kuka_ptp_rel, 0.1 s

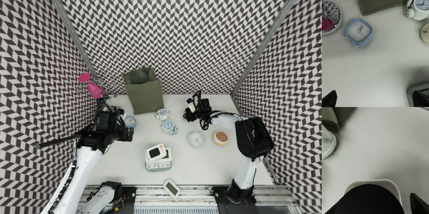R joints 15 114 71 -3 -13 -14, 481 -130 65, 57 39 -72, 56 -83 0, 73. L joints -9 59 59 -55 1 0, 265 267 210, 55 -8 -83, -15 -99 0, 92. Camera -42 65 794, 63 1 -78, 0 -100 -1

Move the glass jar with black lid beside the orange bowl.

R: PTP_REL {A1 -0.03, A2 0.01, A3 0.14, A4 -0.28, A5 -0.03, A6 -0.01}
R: GRIP(62.6)
L: GRIP(92.6)
